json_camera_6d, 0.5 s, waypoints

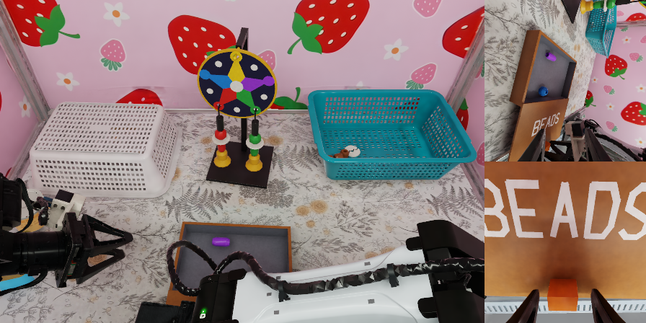R -27 331 580, -1 69 72, 100 3 -2, 54. L -198 137 617, 78 7 62, 45 -75 -48, 39. Camera 714, 0 -69 -73
{"right": {"position": [-0.027, 0.331, 0.580], "rotation": [0.041, -0.721, 0.691, 0.999, 0.035, -0.023], "gripper": 0.054}, "left": {"position": [-0.198, 0.137, 0.617], "rotation": [-0.431, -0.655, 0.620, 0.446, -0.752, -0.485], "gripper": 0.039}}

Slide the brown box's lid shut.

{"right": {"position": [-0.028, 0.336, 0.582], "rotation": [0.047, -0.720, 0.692, 0.999, 0.031, -0.036], "gripper": 0.055}, "left": {"position": [-0.198, 0.137, 0.617], "rotation": [-0.430, -0.655, 0.621, 0.446, -0.752, -0.485], "gripper": 0.040}}
